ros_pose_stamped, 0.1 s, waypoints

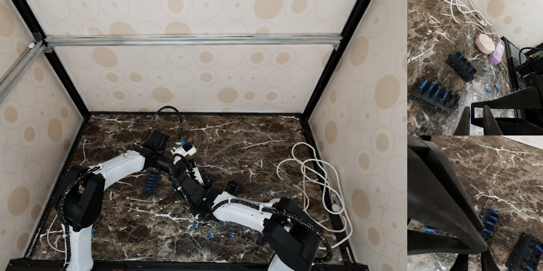R 314 -52 114, 74 6 -67, 20 -97 14, 16. L 333 -41 132, -20 -88 -44, -82 -9 57, 15. Camera -100 -74 929, 62 -1 -79, -2 -100 -1
right_pose: {position: {x: 0.3135, y: -0.0522, z: 0.1143}, orientation: {x: 0.906, y: 0.122, z: 0.405, w: 0.022}}
right_gripper: {position: 0.0156}
left_pose: {position: {x: 0.3335, y: -0.0410, z: 0.1320}, orientation: {x: 0.718, y: -0.450, z: 0.172, w: 0.502}}
left_gripper: {position: 0.0149}

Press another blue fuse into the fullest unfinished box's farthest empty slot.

right_pose: {position: {x: 0.3134, y: -0.0522, z: 0.1140}, orientation: {x: 0.907, y: 0.122, z: 0.402, w: 0.020}}
right_gripper: {position: 0.0101}
left_pose: {position: {x: 0.3358, y: -0.0434, z: 0.1240}, orientation: {x: 0.723, y: -0.447, z: 0.174, w: 0.498}}
left_gripper: {position: 0.0160}
